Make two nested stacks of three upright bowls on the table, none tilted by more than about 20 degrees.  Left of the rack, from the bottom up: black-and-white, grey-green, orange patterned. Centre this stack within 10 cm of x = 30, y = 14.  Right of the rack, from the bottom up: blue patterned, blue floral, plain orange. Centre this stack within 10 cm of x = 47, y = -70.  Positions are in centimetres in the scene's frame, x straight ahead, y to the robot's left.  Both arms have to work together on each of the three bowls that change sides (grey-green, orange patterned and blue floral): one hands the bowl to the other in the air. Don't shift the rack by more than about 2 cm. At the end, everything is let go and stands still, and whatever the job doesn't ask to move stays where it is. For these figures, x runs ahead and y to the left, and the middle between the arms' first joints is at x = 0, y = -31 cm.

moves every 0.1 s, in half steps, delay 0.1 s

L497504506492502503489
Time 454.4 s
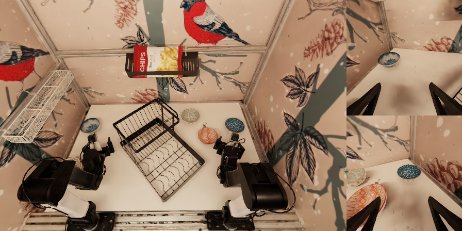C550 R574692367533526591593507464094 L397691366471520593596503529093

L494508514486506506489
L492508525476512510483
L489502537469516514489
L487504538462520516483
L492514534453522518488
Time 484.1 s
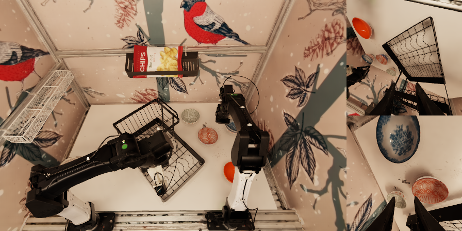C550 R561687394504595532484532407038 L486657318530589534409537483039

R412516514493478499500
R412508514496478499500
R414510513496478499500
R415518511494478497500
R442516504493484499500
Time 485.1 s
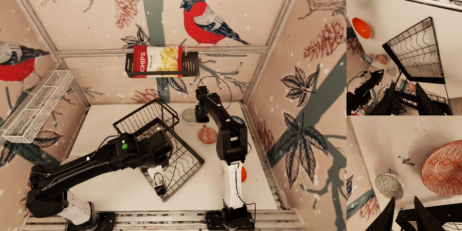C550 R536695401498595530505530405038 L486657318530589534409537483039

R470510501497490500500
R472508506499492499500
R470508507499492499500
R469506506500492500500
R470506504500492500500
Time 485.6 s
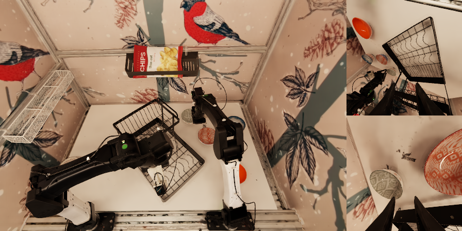C550 R532698402498596529508529405038 L486658318530589534409537483039

R473506504500492500500
R476506504499492499500
R480504503497494500500
R483500500
R486500497
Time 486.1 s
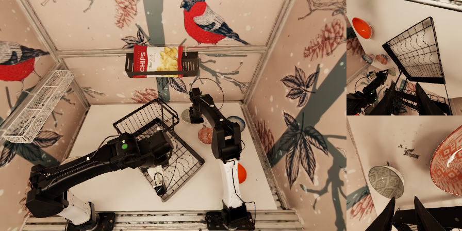C550 R530699403497595530510530405038 L486658318530589534409537483039

R487498496
R487500496
R489500492
R494504489
R497504492
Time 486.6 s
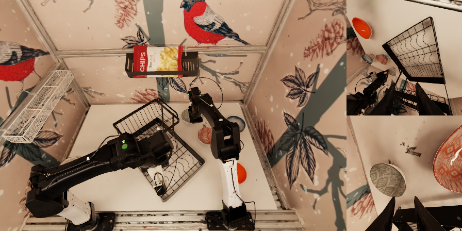C550 R528698403496596529511530405038 L486658318530589534409537483039

R501502496
hold
hold
hold
hold
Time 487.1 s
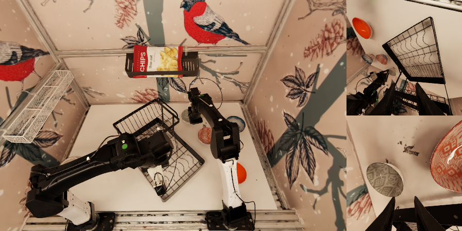C550 R528699403497596528512528405038 L486658318530589534409537483039

R497516508
R494530517
R493548524
R492556531
R492548531507500501500
R493538530508500503500
R494526525508500503500
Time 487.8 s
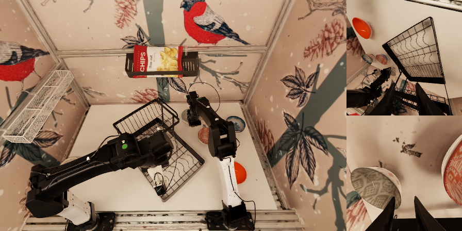C550 R527709406497596526512526404038 L486658318530589534409537483039

R496526518
R497524511503500500490
R499520507501500499490
R501514504501500499494
R501508504
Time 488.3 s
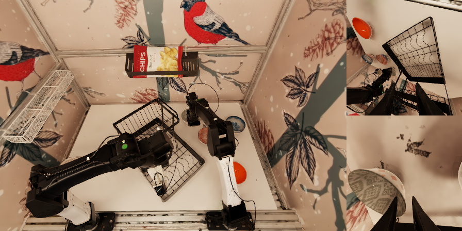C550 R527711407496596527512528405029 L486658318530589534409537483039

R500506506
R501506504
R501506504503500500471
R501506501500500500471
R501506499500502500490
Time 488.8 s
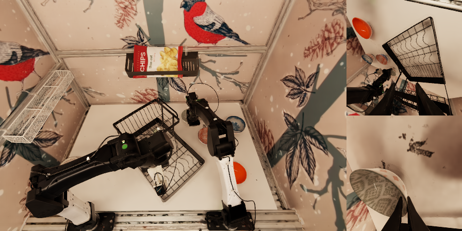C550 R527711408496596529512530405004 L486658318530589534409537483039

R501506496
R501506496
R503504494
R503478492
R504452490
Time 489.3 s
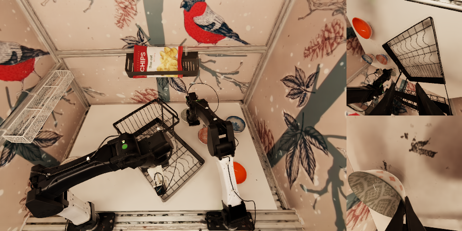C550 R526711409496595530512531406004 L486658318530589534409537483039

R507420470497490497497
R507390456499480496497
R514360435507468496497
R511366449510472499497
R517350441517466503497
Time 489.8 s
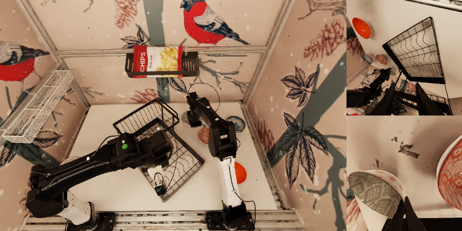C550 R529704398498598521523521405004 L486658318530589534409537483039

R525348441524460504497
R535356417521454504497
R545352412525452506497
R549350417530452507497
R540366418531454506497
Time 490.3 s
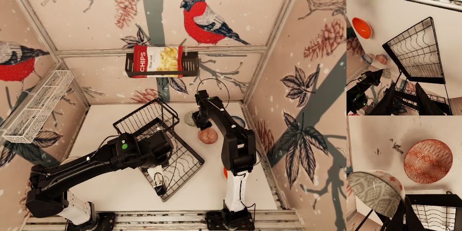C550 R536685382490596525545527415004 L486658318530589534409537483039

R527382419528456506497
R510402425524458504497
R501414428523460503497
R494424426523462503497
R487428422521464504497
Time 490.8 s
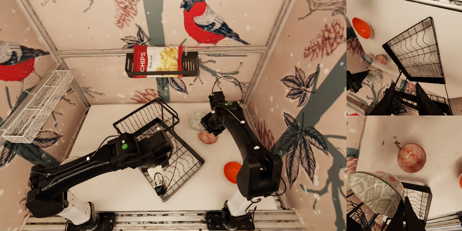C550 R541672366484594531563533430004 L486658318530589534409537483039

R477434421520464503497
R469440421520464503497
R456454422518462501497
R450466422518462501497
R446474426517464503497
